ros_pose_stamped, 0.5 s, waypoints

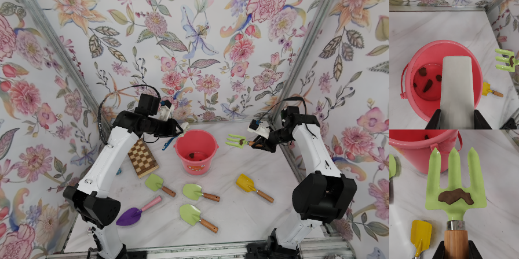R 380 -291 223, 31 54 -78, 88 -48 2, 23. L 412 54 309, 40 -58 -71, -35 -81 47, 33. Camera -58 -13 822, 68 -1 -73, -5 -100 -3
right_pose: {position: {x: 0.3805, y: -0.2912, z: 0.2232}, orientation: {x: -0.809, y: -0.486, z: -0.290, w: 0.160}}
right_gripper: {position: 0.0228}
left_pose: {position: {x: 0.4118, y: 0.0537, z: 0.3087}, orientation: {x: 0.916, y: -0.114, z: 0.255, w: 0.287}}
left_gripper: {position: 0.0332}

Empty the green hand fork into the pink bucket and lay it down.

right_pose: {position: {x: 0.3475, y: -0.1549, z: 0.2380}, orientation: {x: -0.843, y: -0.379, z: -0.331, w: 0.192}}
right_gripper: {position: 0.0000}
left_pose: {position: {x: 0.3608, y: -0.0164, z: 0.2921}, orientation: {x: 0.898, y: -0.166, z: 0.204, w: 0.352}}
left_gripper: {position: 0.0000}
